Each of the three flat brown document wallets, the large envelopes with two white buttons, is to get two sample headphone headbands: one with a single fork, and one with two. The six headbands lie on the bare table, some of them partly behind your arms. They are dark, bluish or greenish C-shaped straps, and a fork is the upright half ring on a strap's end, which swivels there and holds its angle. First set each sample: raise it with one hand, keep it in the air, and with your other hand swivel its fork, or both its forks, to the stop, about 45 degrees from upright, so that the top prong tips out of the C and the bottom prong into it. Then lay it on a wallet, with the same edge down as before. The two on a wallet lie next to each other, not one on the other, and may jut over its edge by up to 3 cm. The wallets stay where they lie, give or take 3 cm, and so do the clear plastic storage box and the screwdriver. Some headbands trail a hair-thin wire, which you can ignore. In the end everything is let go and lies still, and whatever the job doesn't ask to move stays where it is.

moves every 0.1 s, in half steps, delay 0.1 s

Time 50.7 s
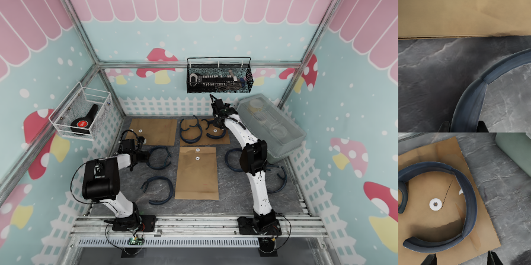C551 R537692422518584551595499469040 L419723384521579558598482488020

L494502499498500503481
L496502500499500502481
R493492489501498503530 L495484504501500503490
R483484477500496504530 L497464510503500502490
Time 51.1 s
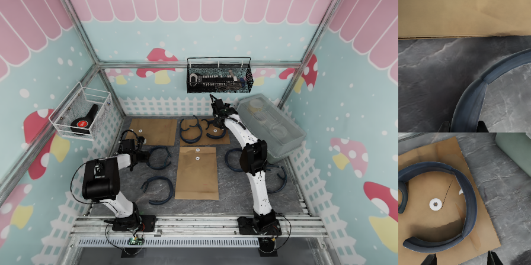C551 R537693422518584551595499469046 L419723384521579558598482488020

R473474462500496509516 L498442512505500503490
R462448453502494513500 L503422515511500501490
R454426444505492516500 L515406518512500502490
R451420436505492519500 L529400519513500501490
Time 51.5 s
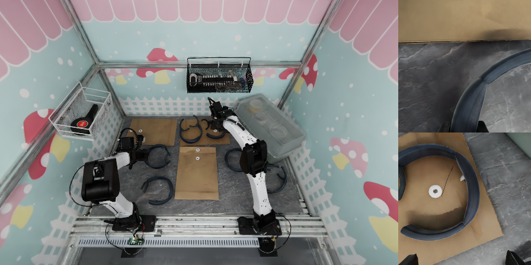C551 R534694417516586549596499471069 L418719385518580558598485489020

R453428425501492519500 L555416517512498502490
R453438420498492520500 L573430516511494501490
R466454442498496515500 L554452510507492499490
R470460444497496514500 L551452515510488499490
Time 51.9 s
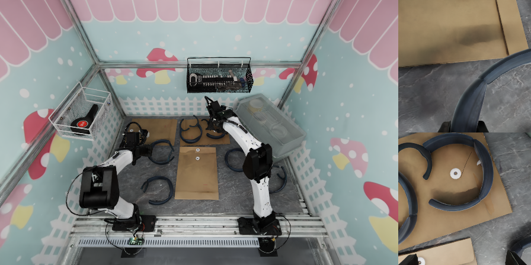C551 R526685408507586550597507475069 L427709387517578560598489486020

R471462442497496514500 L550444521514484499490
R474466444498494512500 L549440523514486499490
R472456440499494513500 L564432525517488498490
R469450441501494514500 L563428527519484499490
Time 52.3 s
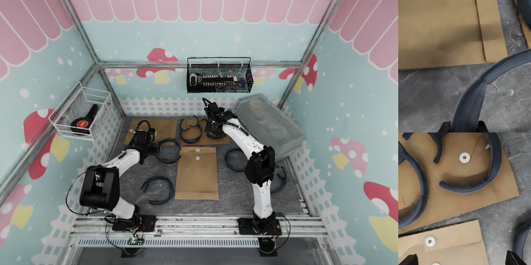C551 R522682401502587549597510476069 L436707388514578561599492488020

R471454442499494513500 L562432524519484499490
R471458442499494513500 L570434523517484498490
R474462441498494512500 L569440521516482500490
R475464442498496512500 L568446522514482499490
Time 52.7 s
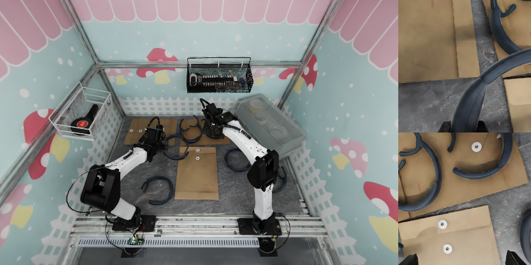C551 R518678395497587549597515479069 L447701390511574566599494490020

R483466453499496511500 L548460516512484500490
R485468457499496511500 L538466515510482499490
R489472462499496511500 L532466513510484499490
R489474462500496509500 L533464514510486499490
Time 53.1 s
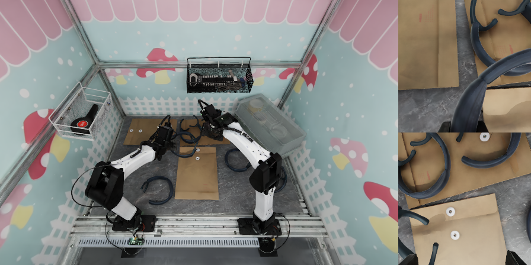C551 R514675389493587548596519480069 L458696392506571570600497494020

R488474464500496509500 L532466513510488499490
R488474468501496507500 L525468512508490498490
R492476473501498507500 L519472511508490498490
R494478474499498506500 L516474509506492497490
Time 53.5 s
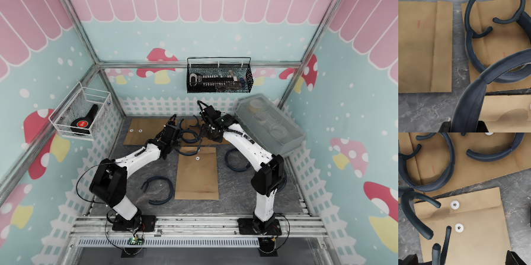C551 R512673385490587548596521481069 L463694393503570572600499497020

R496480475499498506500 L517474510507492495490
R496478475500496504500 L518474508507492495490
R495476476502496505500 L520474509507494495490
R497476477502496505500 L516474509507494495490
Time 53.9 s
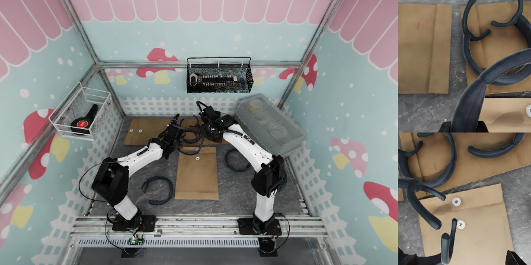C551 R512673384489587547596522481069 L466693393501569572600500499020

R497480480 L509476508507494495490
R500482484 L505478507507494495490
R500484484 L505480507505496496490
R499482486 L505480507505496496490
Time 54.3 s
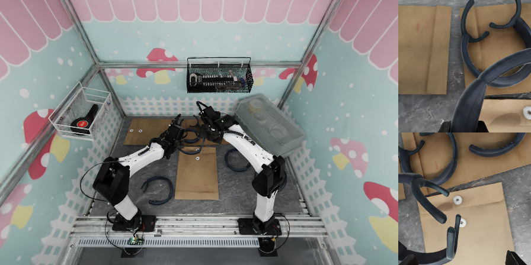C551 R511672383489587547596522482069 L467692393500569573600500500020

R499482486 L505480507506498494490
R498482487 L505482507505498496490
R500488491 L504488505
R500498496 L502488504
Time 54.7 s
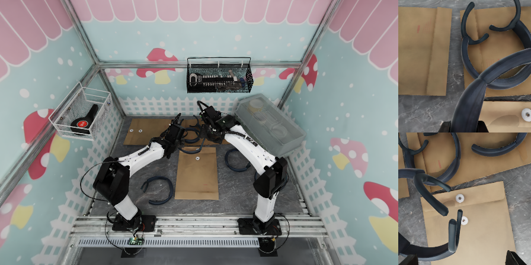C551 R511670382486586548595525483069 L467691394500568573600499501020

R500506500 L502492501
R500506500
R500506500
R499506502
R499504502
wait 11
